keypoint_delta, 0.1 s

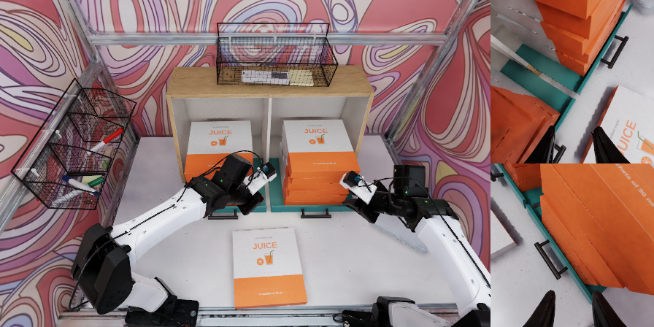R 307 680 422, -45 69 57, 57 -27 78, 35. L 35 687 437, 53 73 43, 54 10 -84, 34. Camera 870, 0 78 63, 100 0 0

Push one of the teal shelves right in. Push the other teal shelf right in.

R493515496517495524502478515 L483511491492497523505479516
